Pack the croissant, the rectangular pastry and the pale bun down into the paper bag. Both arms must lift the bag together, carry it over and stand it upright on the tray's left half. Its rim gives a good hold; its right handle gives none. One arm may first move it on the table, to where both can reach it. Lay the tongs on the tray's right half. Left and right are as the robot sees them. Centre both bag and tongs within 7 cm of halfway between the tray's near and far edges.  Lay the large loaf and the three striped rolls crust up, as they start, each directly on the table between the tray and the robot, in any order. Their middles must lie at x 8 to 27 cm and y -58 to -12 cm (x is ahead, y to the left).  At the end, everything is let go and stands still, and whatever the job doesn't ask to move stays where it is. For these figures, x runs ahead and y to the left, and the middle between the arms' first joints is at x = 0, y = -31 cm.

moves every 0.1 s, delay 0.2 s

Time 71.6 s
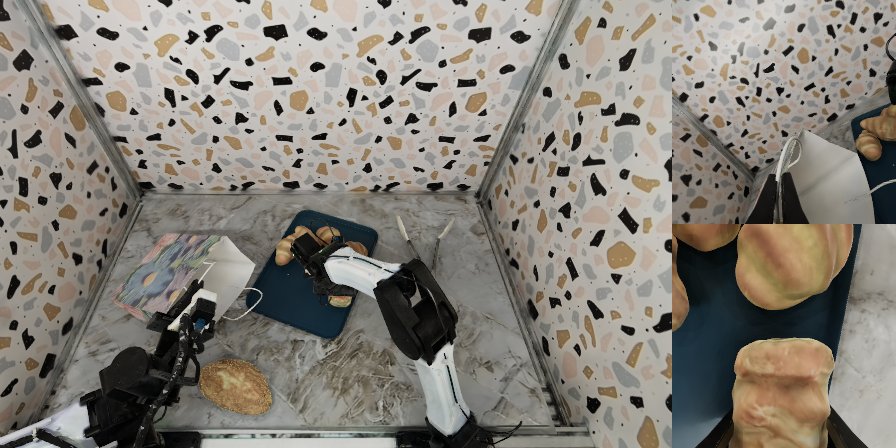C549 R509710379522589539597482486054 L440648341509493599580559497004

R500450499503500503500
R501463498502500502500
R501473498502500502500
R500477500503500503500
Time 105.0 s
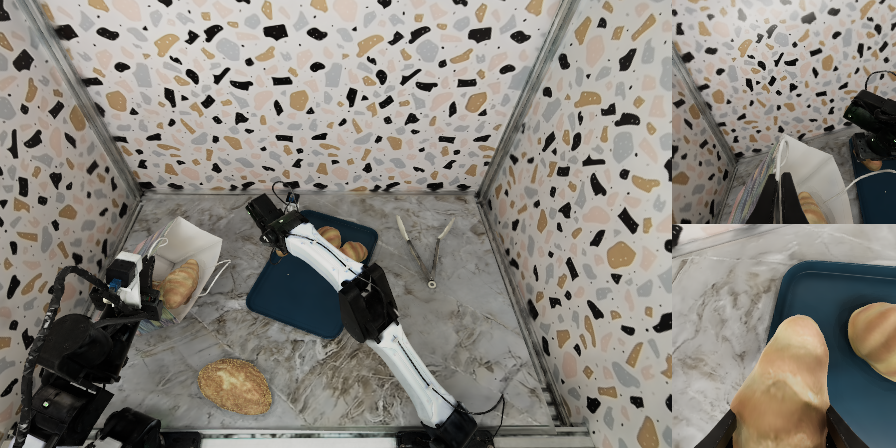C549 R471700410496578562598516486055 L421634345508498600596528493004

R500484502503501502500
R500491501
R500498501
R501503501
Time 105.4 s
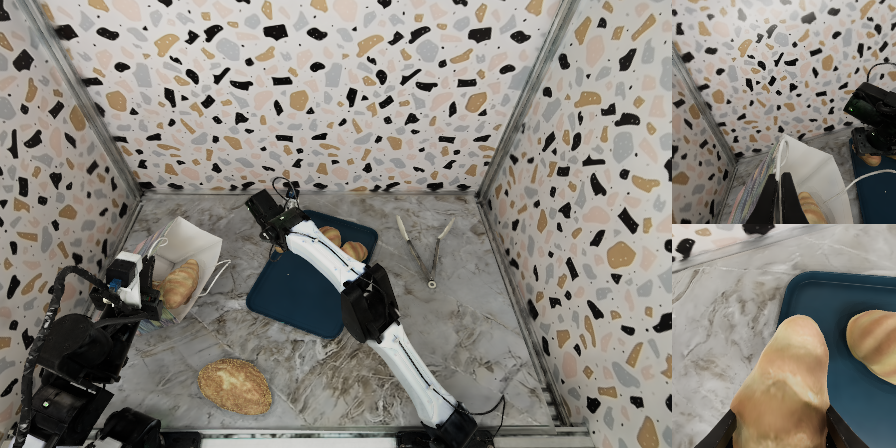C549 R470695411494577564597518486055 L421634345508498600596528493004

R501503501
R501504501
R501503501
R501503501
R500504501
R500503500
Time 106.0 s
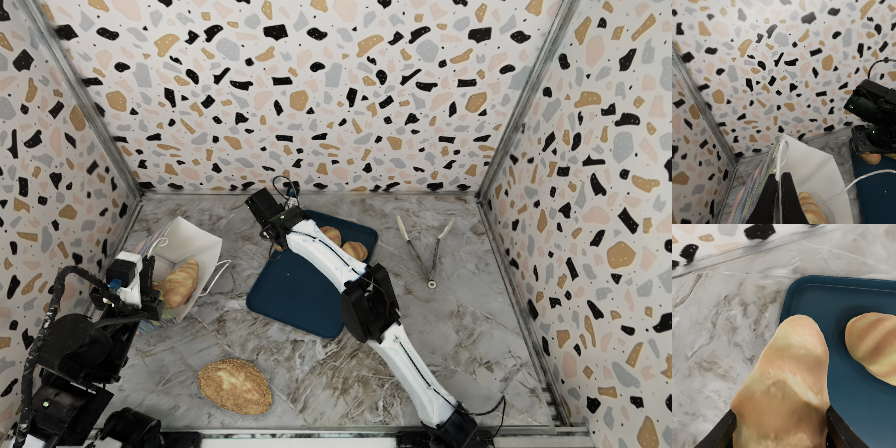C549 R470694411494576564597519486055 L421634345508498600596528493004

R500503500
R500503500
R500503500
R500503500
R499503500
R499503500
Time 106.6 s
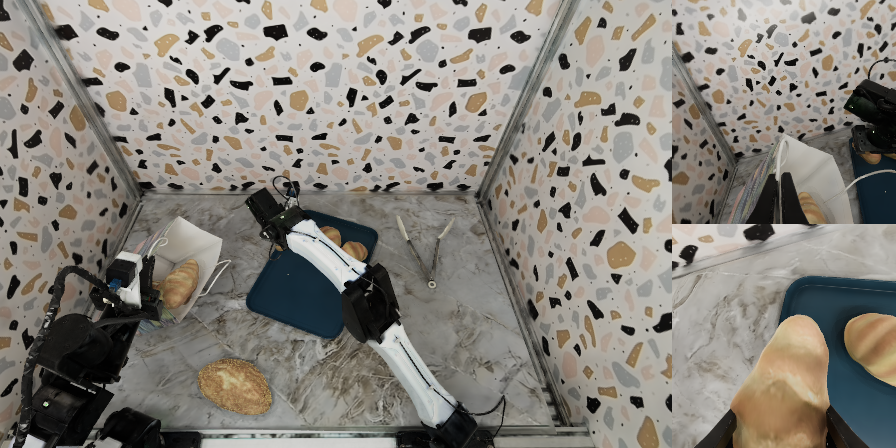C549 R470694411495576564597519486055 L421634345508498600596528493004

R500503501
R500503501
R500503500
R500504492500498500500 L500500500500500499497
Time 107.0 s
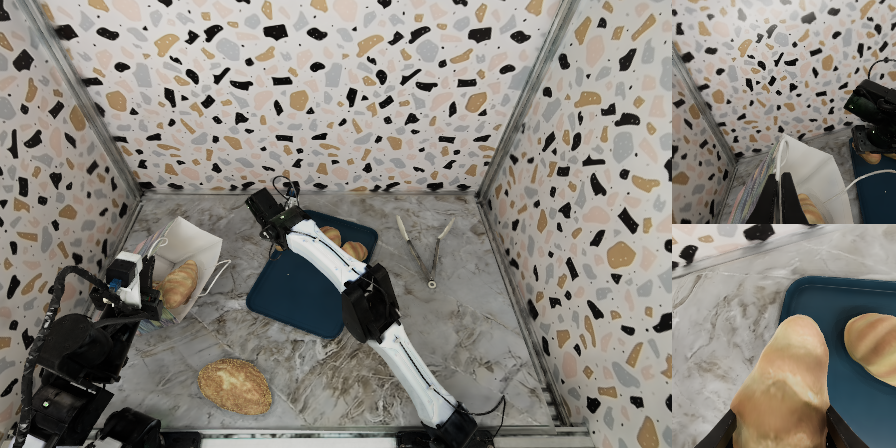C549 R470694411495576564597519486055 L421634345508498600596528493004

R502504484
R505503472500495500500
R501486467503494503500 L500500500500500498497
R498472463506492506500
R495469462507491507500
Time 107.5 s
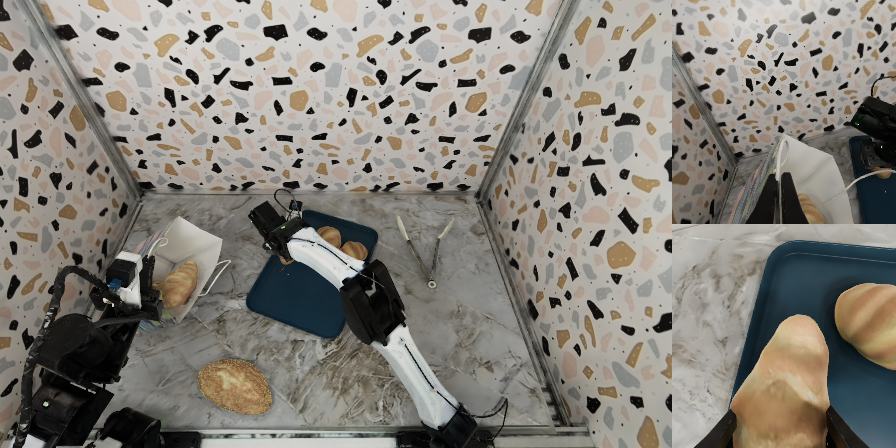C549 R474703404499581559598512486055 L421634345508498600596528493004

R498476453506490506500
R501486445504488505500
R504493433502487504500
R505494426502485504500
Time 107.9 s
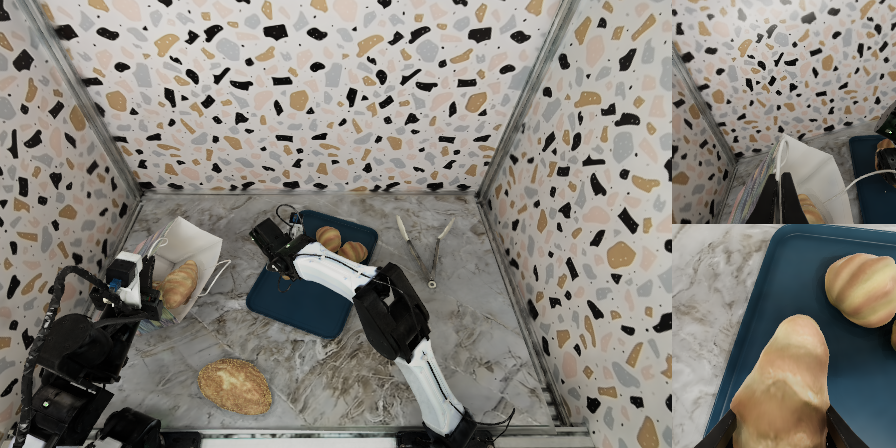C549 R476699389493579561599514494055 L421634345508498600596528493004

R504493422502485505500
R504493420502485505500
R505496420501485505500
R508499420500486504500
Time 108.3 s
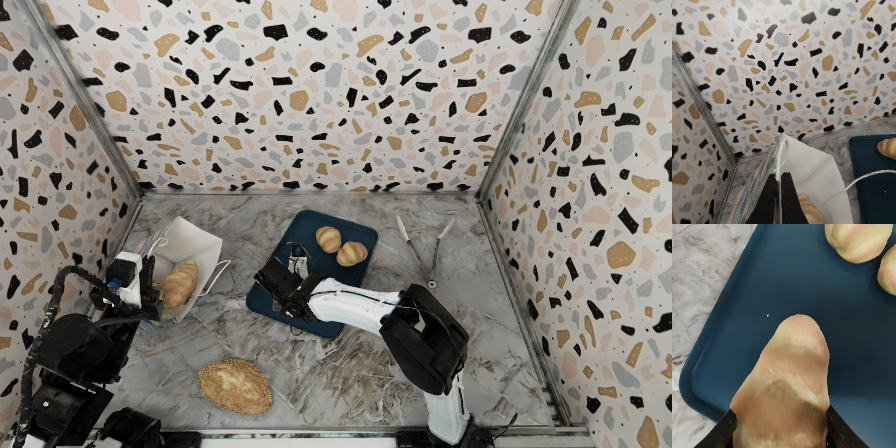C549 R480700364484579560599513508055 L421634345508498600596527493004

R511502420500487503500
R513504421500489502500
R513512436500492502500
R513521451500495501500
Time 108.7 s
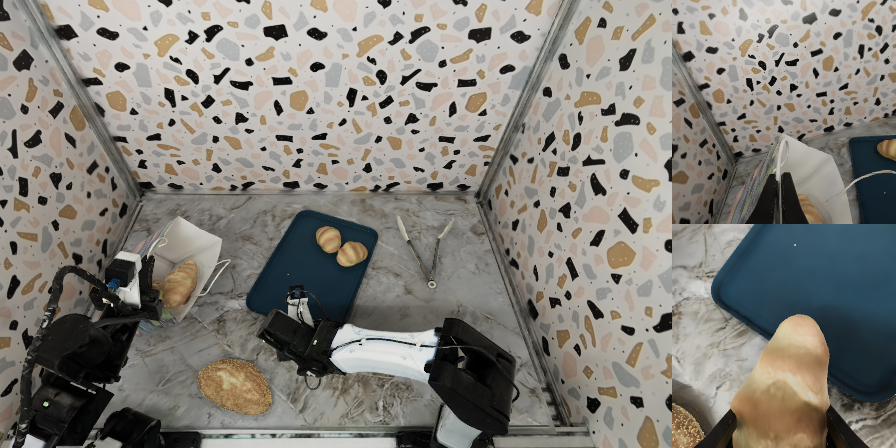C549 R482700336472578555595516526055 L420634345508498600596527493004

R512531475
R510535492
R505531501
R503530502
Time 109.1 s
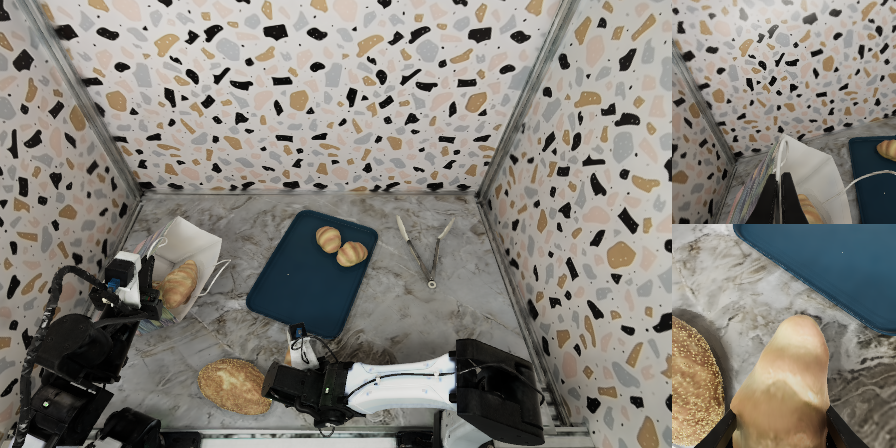C549 R484705320466578552592516535055 L420634345508498600596526493004

R503523501
R504517501
R504512501
R506511501
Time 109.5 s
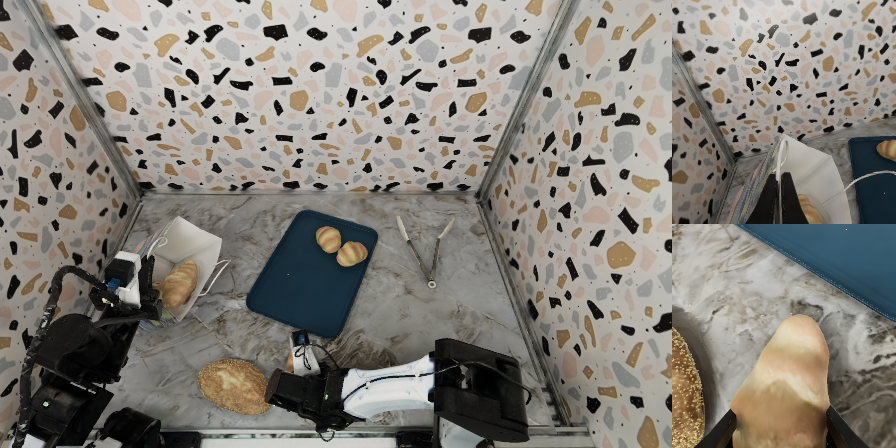C549 R484712320466578553593517534055 L420634345508498600596526493004

R508511500500501497524
R509511499500501496524
R510511499500501496515
R510511499500500496500
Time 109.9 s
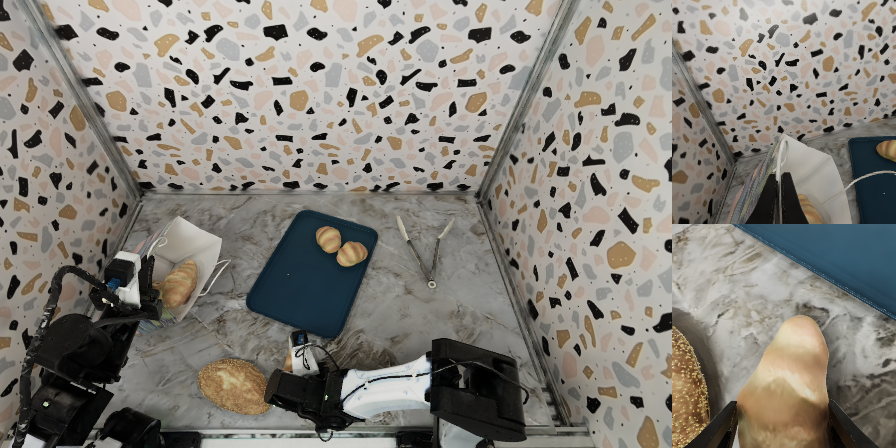C549 R483712320464577553592519533070 L420634345508498600596526493004

R509510500499500497500
R506507500
R502503499
hold
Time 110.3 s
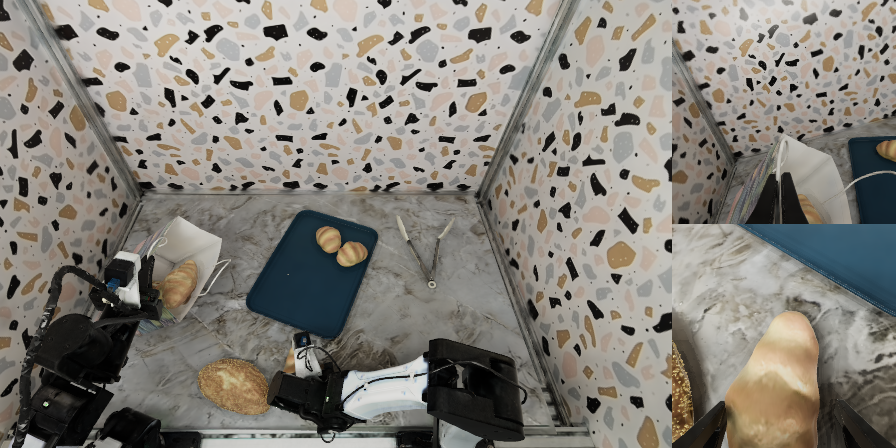C549 R485714320467578554593517533078 L420634345508498600596526493004

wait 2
R502493498
R503485497
R507468493
R509450489
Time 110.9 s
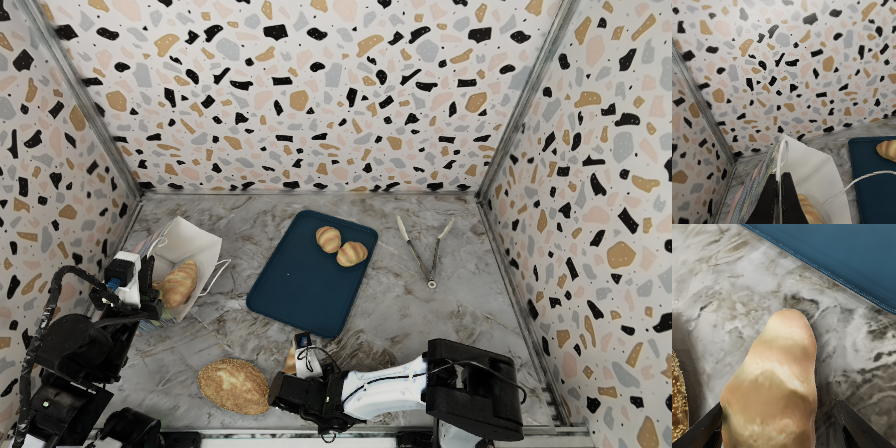C549 R486715320467578553593516533078 L420634345508498600596526493004

R507437498
R506433508500499500500
R512455536498498495500
R518477558497496491500
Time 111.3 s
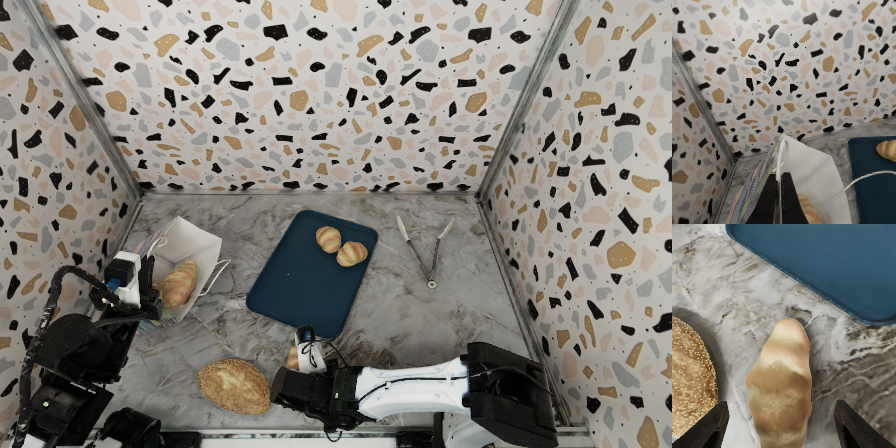C549 R487702319465577554592519533078 L420634345508498600596526493004

R520493572495493490500
R513497571495488491500
R503495570495484493500
R499491571496482496500
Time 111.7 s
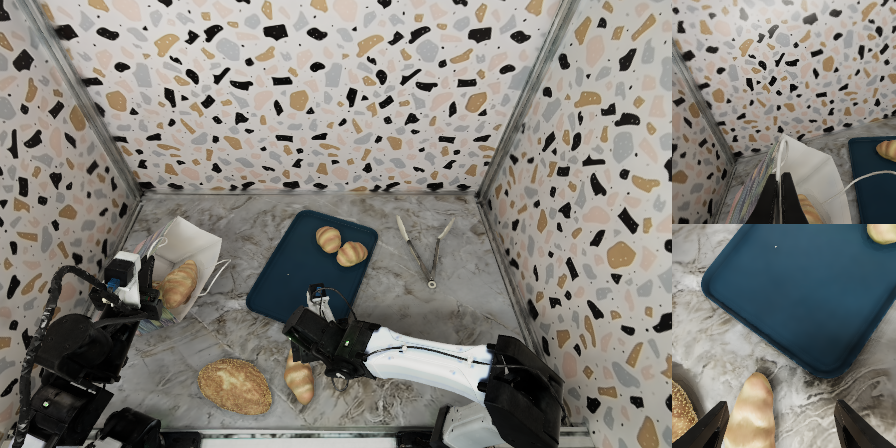C549 R494694340473580554595514527078 L420634345508498600596526493004

R498488573496482497500
R499489573496483497500
R500490572496484496500
R502492570496484496500
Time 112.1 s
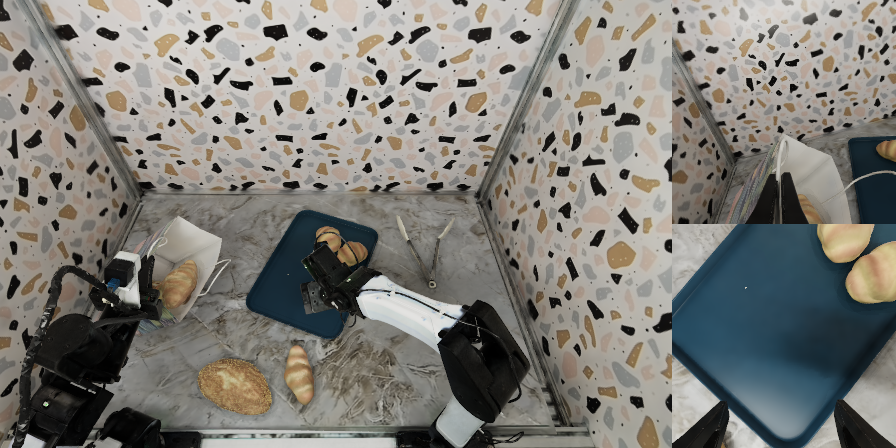C549 R498694367475584548594509533078 L420634345508498600596526493004

R504493564495486496500
R505494558495487496500
R504495547495488497500
R503496539495489497500
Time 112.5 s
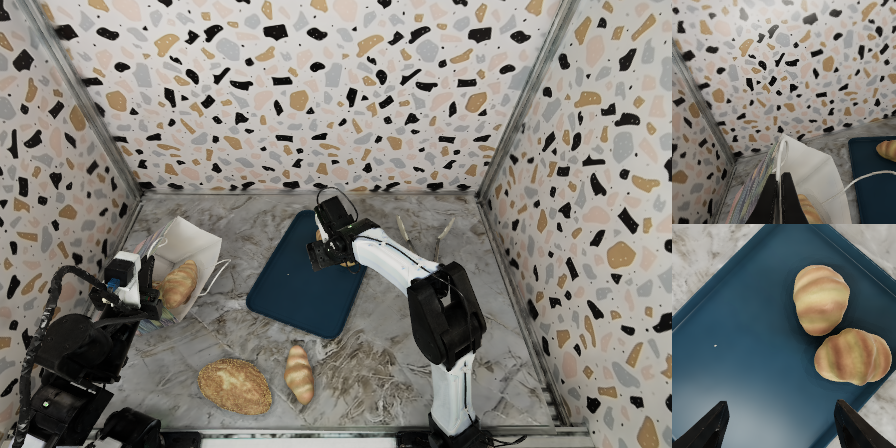C549 R500693393476586544591505540078 L420634345508498600596526493004

R503496531494490497500
R503496529494492498500
R503497522494493498500
R504499515494494498500
